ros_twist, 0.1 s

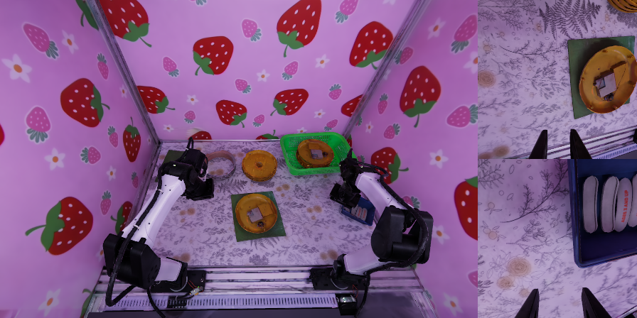R 273 -370 95, 5 -14 -99, -63 -77 7, 39. L 267 192 187, 19 -28 -94, -1 -96 29, 20. Camera -118 77 874, 64 -1 -77, -1 -100 0

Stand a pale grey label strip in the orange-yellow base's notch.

right_twist: {linear: {x: 0.030, y: -0.121, z: 0.003}, angular: {x: 0.11, y: 0.08, z: 0.03}}
right_gripper: {position: 0.040}
left_twist: {linear: {x: 0.000, y: 0.000, z: 0.000}, angular: {x: 0.00, y: 0.00, z: 0.00}}
left_gripper: {position: 0.020}
